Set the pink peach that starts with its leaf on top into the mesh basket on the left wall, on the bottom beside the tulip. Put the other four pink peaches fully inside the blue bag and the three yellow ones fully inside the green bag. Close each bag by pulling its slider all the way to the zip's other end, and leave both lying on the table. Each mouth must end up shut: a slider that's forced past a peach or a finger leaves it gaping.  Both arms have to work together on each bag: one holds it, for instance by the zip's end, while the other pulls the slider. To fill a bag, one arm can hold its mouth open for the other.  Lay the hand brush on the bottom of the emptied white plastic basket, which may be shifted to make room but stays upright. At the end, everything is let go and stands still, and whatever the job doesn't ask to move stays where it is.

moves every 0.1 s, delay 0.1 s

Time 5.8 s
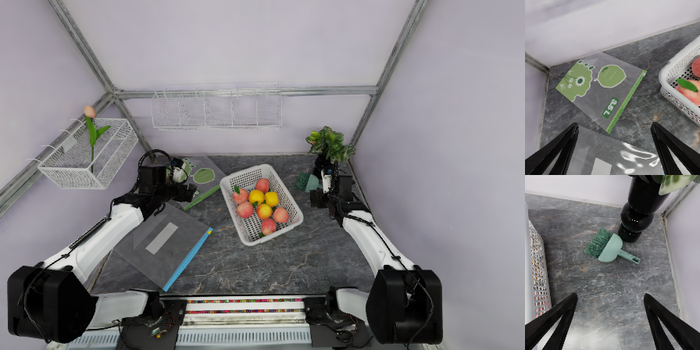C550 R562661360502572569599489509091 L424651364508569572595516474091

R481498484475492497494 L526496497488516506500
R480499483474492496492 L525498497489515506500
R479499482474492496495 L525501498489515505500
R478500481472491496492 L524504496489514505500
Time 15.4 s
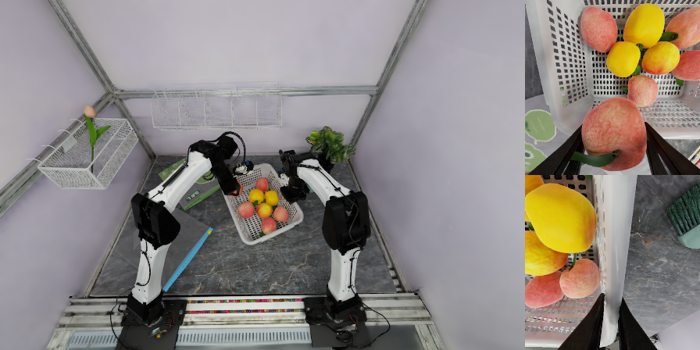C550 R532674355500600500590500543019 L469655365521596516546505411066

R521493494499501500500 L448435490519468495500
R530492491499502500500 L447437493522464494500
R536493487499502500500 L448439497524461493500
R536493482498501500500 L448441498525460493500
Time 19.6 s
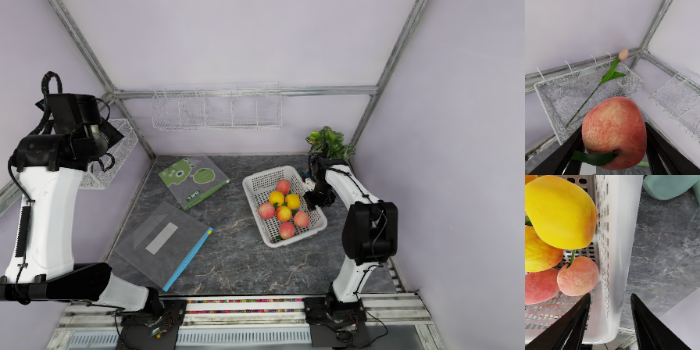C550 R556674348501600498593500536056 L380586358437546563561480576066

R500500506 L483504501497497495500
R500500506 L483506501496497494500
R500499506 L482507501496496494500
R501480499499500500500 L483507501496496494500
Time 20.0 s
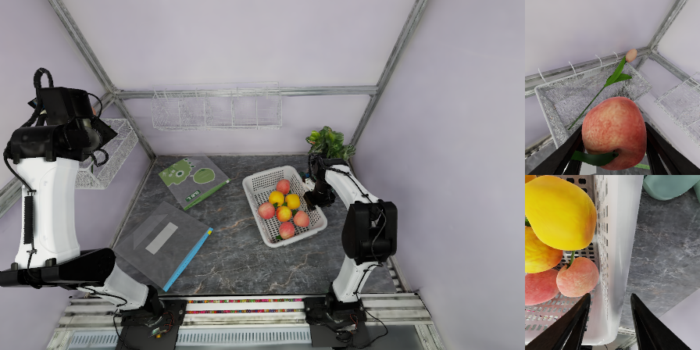C550 R556675349501600498593500536056 L374587360437551559557479579066

R502462491496500500500 L484509501495496494500
R501452491497497499500 L484510501495496494500
R501452490497494498500 L484511501495496494500
R497467486495484495506 L484514502496496494500
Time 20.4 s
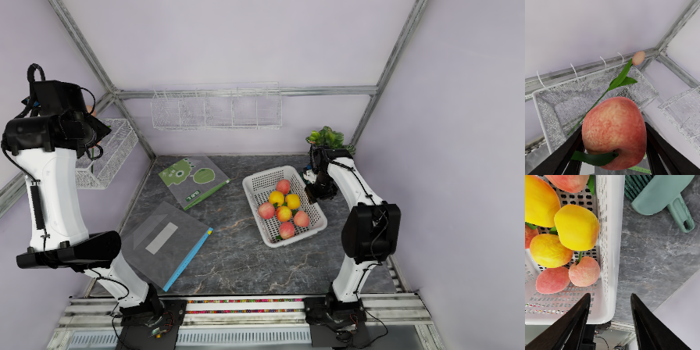C550 R555661352500600503593499536056 L369588362437555555552478582066

R493480485494474493506 L484515504497496494500
R488494481491464491509 L487521505497497492500
R488501481490459490507 L489524507497498491500
R488501483491456490509 L492529507495498491500
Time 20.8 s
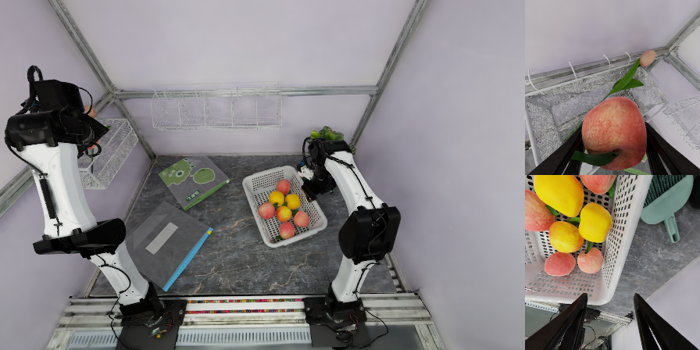C550 R551656349506600501579495561067 L364593364438560551548476585066

R489500485492454490506 L492531507495497491500
R489500486493453490509 L491535506494497491500
R489500485493452490506 L489537506493496491500
R488501485493452490509 L491522504497497494500
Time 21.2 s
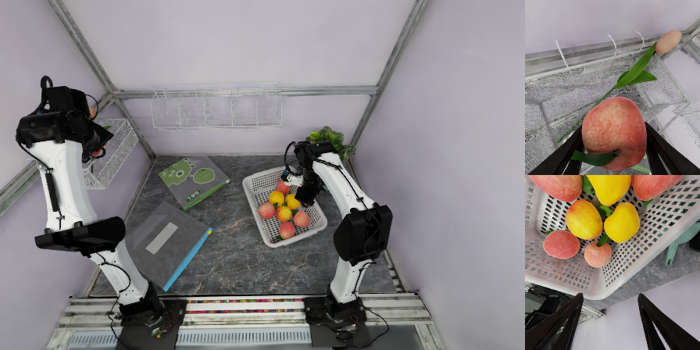C550 R545656347514599501544493590078 L362604366443569544543480588066

R488500486493452490507 L494505501501498497500
R488500490496455491508 L497503501
R488501493498457493505 L497503501
R494511495500466495505 L498503501500499498516
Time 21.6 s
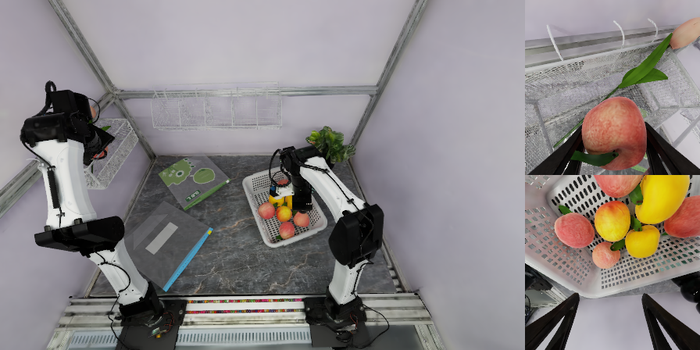C550 R540658344521598503500497600088 L361605367443569544542479588066

R498517498501473496500 L497503500500499498516
R506528494499483497500 L497503499500499499511
R511534491498490497500 L498502498
R510523492499494498500 L506484489501501504500
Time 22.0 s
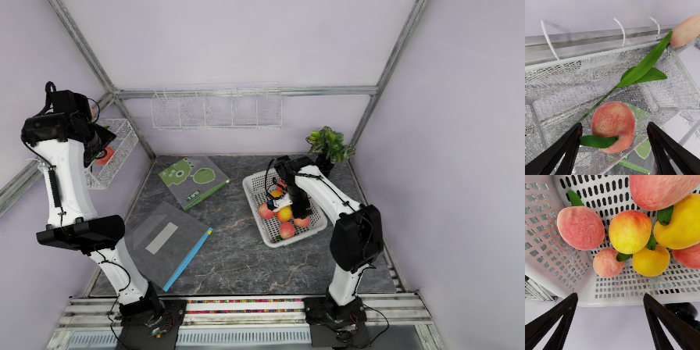C550 R540668342524597503480502598090 L360606368443570543540477589081

R507508497501496499500 L517466479503503509500
R503495502503497500500 L524450476507505512500
R504493500502498500500 L528436476512507514500
R505493497 L526445480511509514500
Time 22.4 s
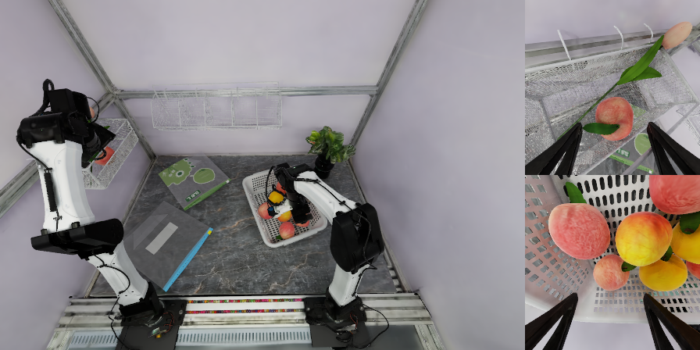C550 R540672342525597503478502598090 L366598363442565548545476586081

R505493497 L522461484508510513500
R504494497 L519478489504511513500
R504497497 L519483494504512513500
R503500496 L519483497505513513500
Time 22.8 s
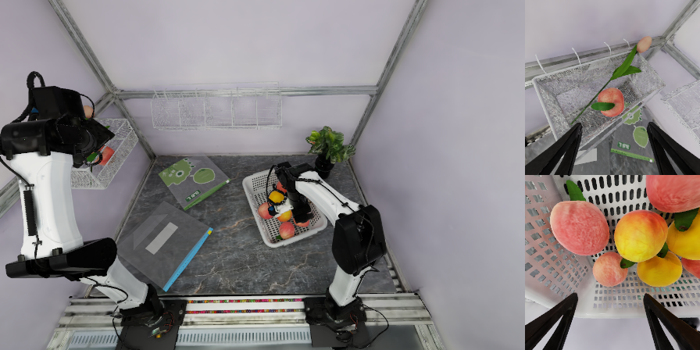C550 R541670342524597506477500597090 L373592357442559556556479580081

R503502496 L520481498505514513500
R502502496 L520479497506514512500
R501501498 L521480497506515512500
R501500498 L523485495505516511500
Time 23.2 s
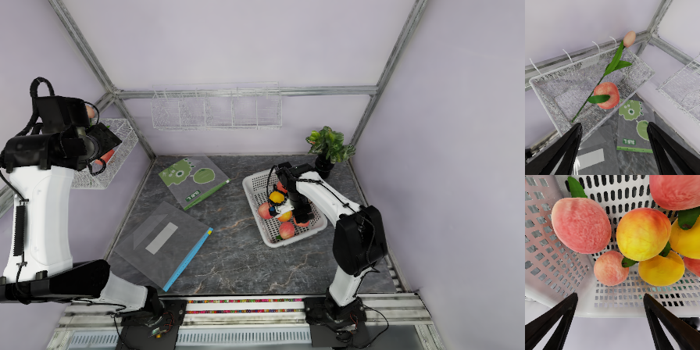C550 R541670341525597505477501597090 L379592355445554563567484572081

L525488495504516510500
L526495491502517510500
L527501488501518509500
L528511481498519509495
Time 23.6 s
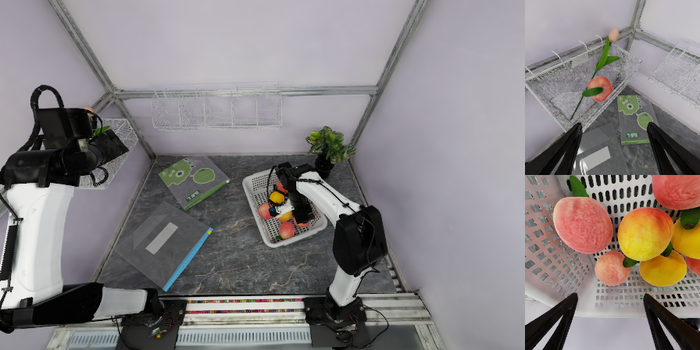C550 R542670341525597504477501597090 L386594351451552570579491561081

L529515478497520508495
L530523473495520507491
L531530470493521507494
L531539465490521506491
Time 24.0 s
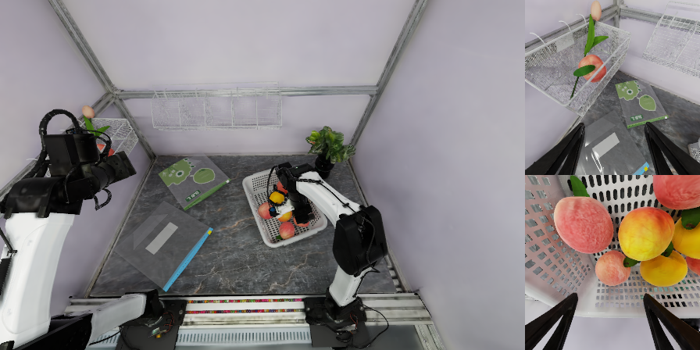C550 R542670341525597504477502597090 L394605341462557573589500546071

L532545462488522506494
L531550460487522506491
L531553459486522506494
L530555460486522506491
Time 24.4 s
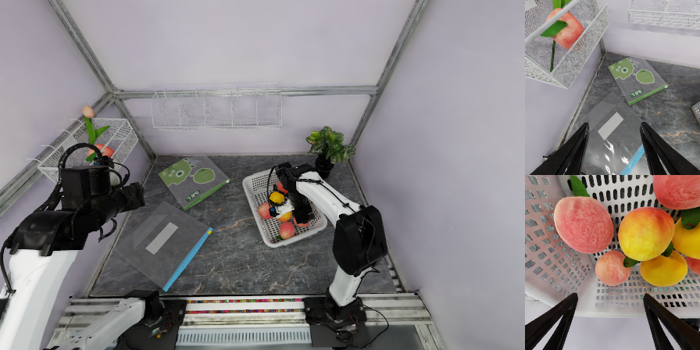C550 R542670341525597504477502597090 L404621327474566571596509526060

L529556462487522506494
L528560463487522506493
L526562464487522506495
L525563465487522506493
